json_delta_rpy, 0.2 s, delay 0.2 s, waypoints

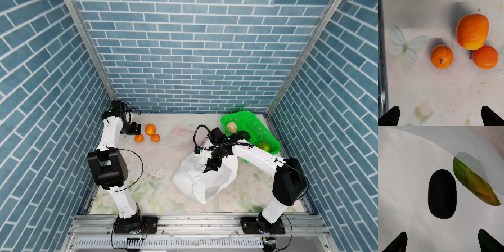R 280 -51 110, 5 33 -94, 98 -20 -1, 80. L 438 390 165, 36 0 -93, 0 -100 0, 93. Camera -111 74 889, 64 -2 -77, 0 -100 2

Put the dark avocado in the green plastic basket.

{"right": {"position": {"x": 6.4, "y": 21.7, "z": -67.2}, "rotation": {"roll": -0.6, "pitch": -0.4, "yaw": -0.5}, "grip": 0.84}, "left": {"position": {"x": -0.5, "y": -0.7, "z": -0.5}, "rotation": {"roll": 0.2, "pitch": 0.1, "yaw": 0.5}, "grip": 1.00}}
